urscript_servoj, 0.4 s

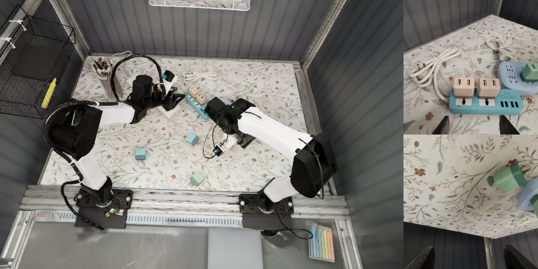R joints 42 82 64 -71 31 -89, 231 -206 144, 35 -37 -86, 74 67 1, 70. L joints -23 100 51 26 24 7, 413 51 137, 60 -70 -38, -75 -66 4, 49. Camera -190 -47 900, 47 0 -88, 3 -100 2
servoj([0.7392, 1.4360, 1.1095, -1.2350, 0.5439, -1.5446]) # right
rq_move(66) # right
servoj([-0.4055, 1.7537, 0.8817, 0.4586, 0.4179, 0.1308]) # left
rq_move(122) # left

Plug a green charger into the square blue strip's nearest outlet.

servoj([0.7758, 1.3796, 1.0714, -1.2921, 0.5636, -1.4943]) # right
rq_move(65) # right
rq_move(126) # left
